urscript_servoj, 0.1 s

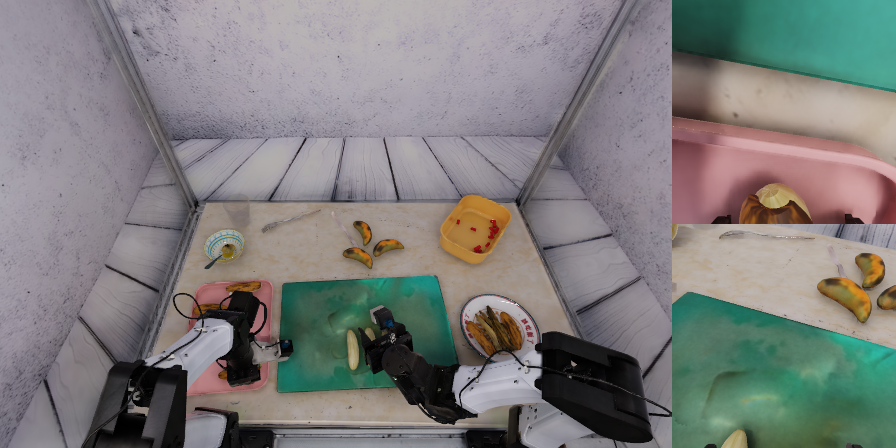R joints 69 88 25 35 41 17, 230 -17 112, 85 38 -35, 42 -91 3, 52. L joints -8 74 31 -46 0 68, 165 281 19, 1 0 -100, -97 -25 -1, 46. Camera -133 63 888, 66 1 -75, 0 -100 -1
servoj([1.2054, 1.5323, 0.4316, 0.6176, 0.7128, 0.2896]) # right
rq_move(101) # right
servoj([-0.1432, 1.2983, 0.5349, -0.8031, -0.0038, 1.1781]) # left
rq_move(119) # left

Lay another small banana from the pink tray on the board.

rq_move(100) # right
servoj([-0.1412, 1.3120, 0.5355, -0.7922, -0.0067, 1.1618]) # left
rq_move(117) # left
